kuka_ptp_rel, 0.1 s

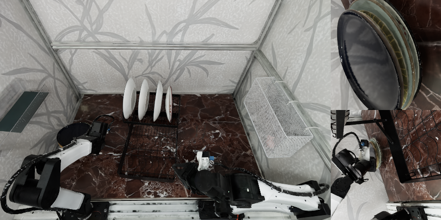R joints 84 34 43 -43 29 108, 104 -95 254, 56 67 -49, -32 -37 -87, 28. L joints -10 85 41 -19 -43 39, 317 364 92, 44 62 -65, -42 -49 -76, 18. Camera -114 -41 887, 63 -2 -78, -1 -100 1

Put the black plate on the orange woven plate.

R: GRIP(28.5)
L: PTP_REL {A1 -0.78, A2 -1.70, A3 1.01, A4 -3.41, A5 -0.29, A6 -1.02}
L: GRIP(17.7)
